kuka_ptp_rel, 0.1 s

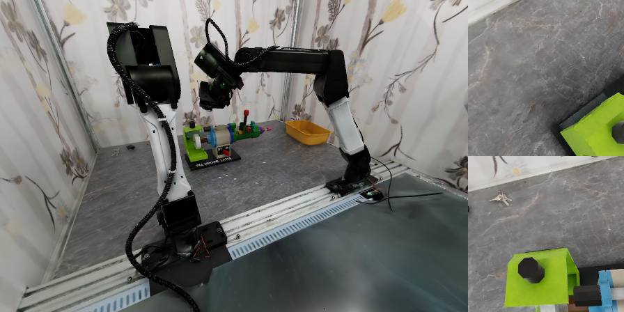R joints 61 122 125 -50 40 54, 349 124 263, 81 16 -57, -1 -96 -28, 37. L joints 6 100 99 -54 32 29, 444 262 259, 54 -45 -71, -59 -80 7, 35. Camera -328 326 430, 80 -37 -48, -42 -91 0

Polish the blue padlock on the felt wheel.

R: PTP_REL {A1 -0.91, A2 -1.97, A3 -1.39, A4 1.22, A5 -0.82, A6 -1.44}
R: GRIP(0.0)
L: PTP_REL {A1 -2.79, A2 -1.94, A3 -2.77, A4 0.90, A5 -4.19, A6 -3.22}
L: GRIP(36.1)
